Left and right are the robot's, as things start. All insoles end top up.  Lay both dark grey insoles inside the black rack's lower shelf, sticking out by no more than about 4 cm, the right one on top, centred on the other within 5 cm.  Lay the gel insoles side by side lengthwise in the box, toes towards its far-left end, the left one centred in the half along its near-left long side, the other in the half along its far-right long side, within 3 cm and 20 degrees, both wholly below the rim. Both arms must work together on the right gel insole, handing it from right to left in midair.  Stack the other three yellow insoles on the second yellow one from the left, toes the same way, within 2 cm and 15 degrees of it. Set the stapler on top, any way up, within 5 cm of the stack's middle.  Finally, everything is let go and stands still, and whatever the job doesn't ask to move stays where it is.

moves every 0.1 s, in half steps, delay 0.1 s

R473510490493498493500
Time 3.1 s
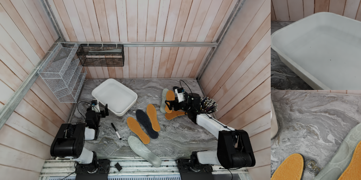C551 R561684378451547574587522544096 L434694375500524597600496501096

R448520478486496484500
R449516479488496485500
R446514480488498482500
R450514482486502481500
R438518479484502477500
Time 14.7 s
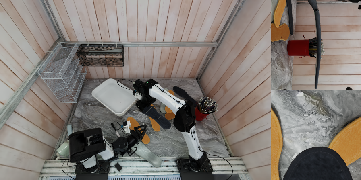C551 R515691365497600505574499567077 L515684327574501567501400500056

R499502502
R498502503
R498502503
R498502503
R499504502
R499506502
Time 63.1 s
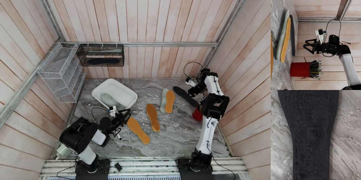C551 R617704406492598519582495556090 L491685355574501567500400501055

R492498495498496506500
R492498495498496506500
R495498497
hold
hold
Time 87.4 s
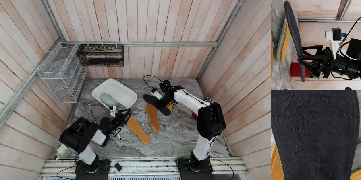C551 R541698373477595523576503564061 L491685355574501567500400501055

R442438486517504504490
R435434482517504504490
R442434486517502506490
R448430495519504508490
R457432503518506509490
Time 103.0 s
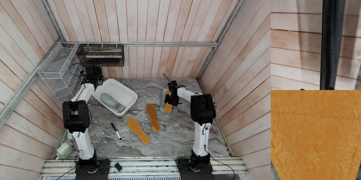C551 R569721393498598522595509471057 L431658429500533594499406533023

R508482491494498494490 L521460430514510500500
R503466495 L535478432514516500500
R501452498 L547502421511522498500
R501458498 L545494438510520499500
R497450491500496500490 L551484443514522500507
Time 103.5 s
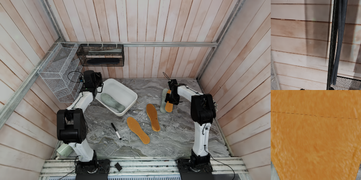C551 R570718393500598519595506471057 L434660418505531595499405531023

R493440488 L555482440517524499507
R490424486503494499490 L564494427517528499505
R491424492506494502490 L551490443516524498500
R477432480507490500490 L553488444517526499500
R465446466506484499490 L555490440518526498500
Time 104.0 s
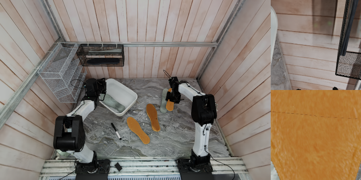C551 R570711392500599517596505471057 L444664407517527595500404527031

R452458452504480498490 L564500427517528499500
R460470455503482499490 L552492441517524499500
R463480454501484498490 L553488444517526499507
R464484456504484498490 L554490439518526498507
R459488450504482498490 L561500428517528499500
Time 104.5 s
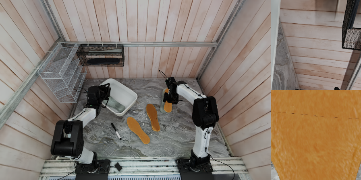C551 R563707385500599517598504479057 L453668397529522593501403523035

R461484461506482499490 L554496439516524498500
R460482467509484501490 L551494440517524499500
R461482468510484499490 L552494438518524498500
R456486457508482498490 L561502425518528498500
R461484468507484500490 L551496440516524498500
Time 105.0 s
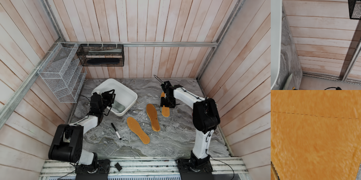C551 R556708376500599515599501488057 L463673386542518589502402519037

R461486468509484501490 L548494441517524496508
R463486464509486501490 L550494437518524498508
R460488455507484500490 L558504425519528496500
R462486466509486501490 L547498438517524496500
R461486468508486503490 L545496441517522496500
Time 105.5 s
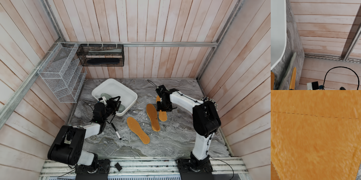C551 R549708368500599515600500498057 L473679375554514583503401514044

R463488464509488501490 L549500439517524496500
R459490460507486500490 L556514429515526495500
R463488464506488502490 L544514440511522498500
R469488470506490502490 L536506447512518496508
R476488475506492502490 L531496456513516494508
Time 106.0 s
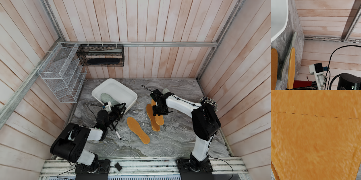C551 R541709361500599516600499508057 L482683365564509576503400509046

R479488474506494502490 L531500456512516496500
R477488476508494503490 L523502460509514497500
R483488479507494504490 L518498464509512497500
R486488484507496504490 L515496469507510497500
R489486488507496504490 L514498471507510497500
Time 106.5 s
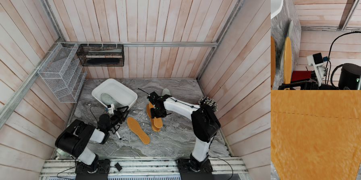C551 R538709357500599516599498512057 L487684359570504571501400505052

R486486489505496503490 L513500473506510499500
R487488487505496503490 L510504473503508499500
R487488487506494502490 L511504472503508499500
R492488487506496502490 L509502475503508499500
R494488491505496503490 L503502481503506499500
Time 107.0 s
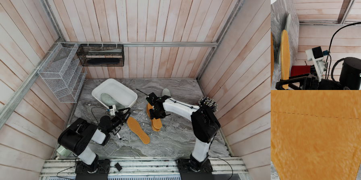C551 R535709356500599516599498514057 L490685356573502568501400503052

R497488493505498503490 L500500486
R499488494505498503490 L498500484
R499488494505498503490 L498502484
R497488493505498503490 L498504484
R498488496 L500502488
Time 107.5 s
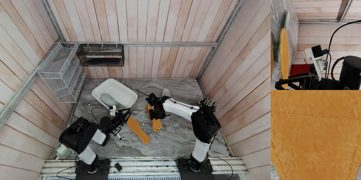C551 R536709355500599517599498514057 L490685355573502568500400502052

R496492500 L502498494
L500496496
hold
hold
L500496500
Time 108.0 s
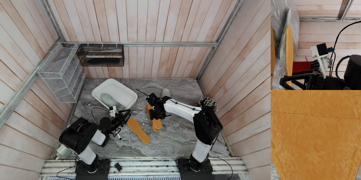C551 R535708355498598518599499515057 L490685354574502567500400503052

L499496502
L499496502
hold
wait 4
R500524500
R500546500
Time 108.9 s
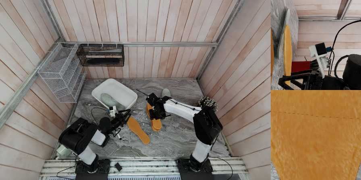C551 R535708355498598519599499515057 L490685354574501567500400502052

R501560498
R499564502
R496558507
R495548508
R495532508
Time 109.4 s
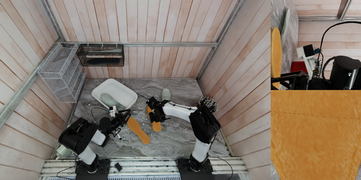C551 R536716354499598518599499515057 L490685354574501567500400502052

R497522505
R498516503498502499514
R500516500498502499513
R501516498497500498512
R502518497
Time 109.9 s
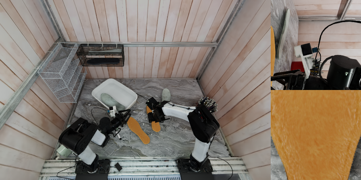C551 R535718355497598520599500515069 L490685354574501567500400502052

R502516497
R502510497
R501482498
R501456498
R506424509500504500500
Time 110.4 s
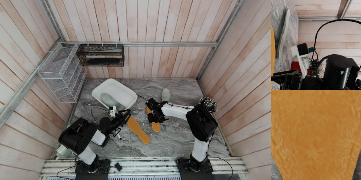C551 R536720354499598517599498515069 L490685354574501567500400502052

R509392523502506501500
R525398547505514503507
R545420560503520502507
R562452562500524500500
R564470563497524498506
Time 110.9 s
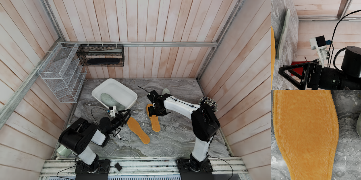C551 R538707363499598520600500508076 L490685354574501567500400502052

R557484566497522498506
R553490565495522497500
R555490566497522498506
R554486568498524499506
R551486564498522499500
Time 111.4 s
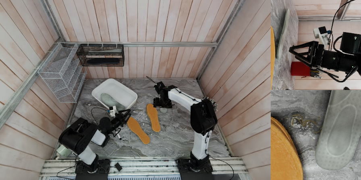C551 R549705377503598519600499491085 L490685354574501567500400502052

R537488546497516501500
R532490535496514500506
R529492528496514500506
R528490530497514501500
R526492526498512499500
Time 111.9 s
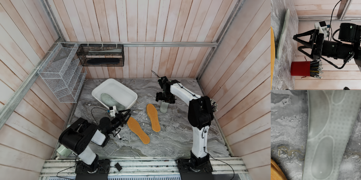C551 R555704387505598519598499481092 L490685354574501567500400502052

R525492521498510499500
R520492517498508499500
R518490516497508501500
R520490517498508499500
R520490517498510499500
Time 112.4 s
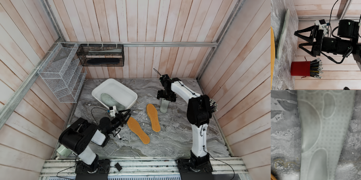C551 R558704391506598518597499477092 L490685354574501567500400502052

R518492512498508499500
R515494507497506501500
R512494503
R511492502
R508492503
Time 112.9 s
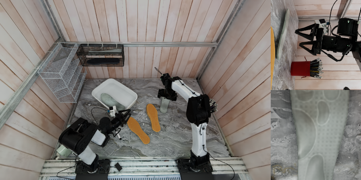C551 R560704393506598518597499474092 L490685354574501567500400502052

R508492503
R505494503
R504498500
hold
hold
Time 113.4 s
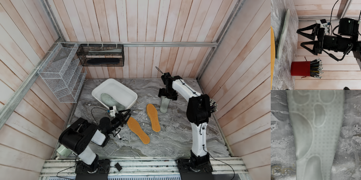C551 R561703393506598517596498473092 L490685354574501567500400502052

hold
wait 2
R502526516
R506552528502502501500
R506552528
R504562527
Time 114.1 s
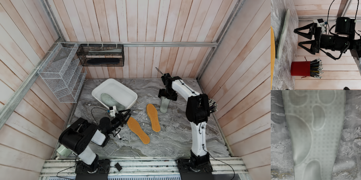C551 R562707395507599516596498472092 L490685354574501567500400502052

R501566524
R498568518
R499570509
R500554504
R498536506
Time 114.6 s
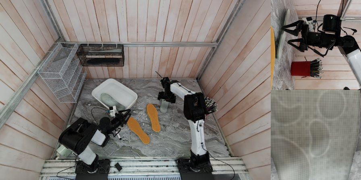C551 R562720397507599515596498471092 L490685354574501567500400502052

R500528504506498502500
R500528500
R500532496
R500536493
R502534494
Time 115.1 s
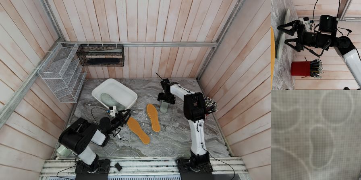C551 R562722398505598518595500470092 L490685354574501567500400502052

R502534494
R502534494499498497460
R502534494498498499460
R502534489497498498460
R499534487497496498460
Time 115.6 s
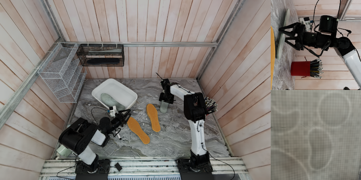C551 R562722398506598519595500470067 L490685354574501567500400502052

R499534487497496498460
R500534488497496498460
R498510492
R498484496
R496446495
R497408498
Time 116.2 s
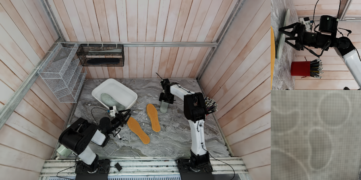C551 R562722398506598518595499470067 L490685354574501567500400502052

R478388483500484500490
R460384462500472500490
R441404440498458499490
R423412436500448500490
R440432456504460500490
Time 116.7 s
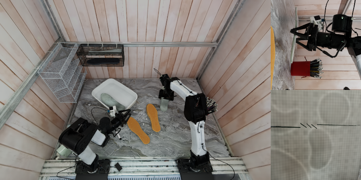C551 R557708395505599516598498480067 L490685354574501567500400502052

R446444455504460500490
R448452452504458500490
R462458459504464500490
R449452457506460502490
R439448454505454503490
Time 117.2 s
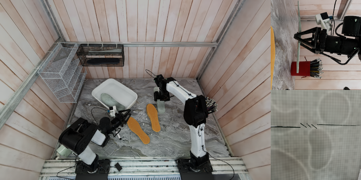C551 R547702387501599516600498503067 L490685354574501567500400502052

R454454461505464503490
R447452454505460503490
R444450450506456502490
R458454458506464502490
R448452452505460503490
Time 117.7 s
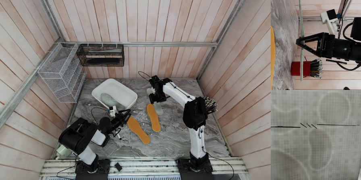C551 R536698381497599516597499525067 L490685354574501567500400502052

R444450450505456503490
R459454460505464503490
R452450460507462504490
R455444463508464505490
R453442465508464505490
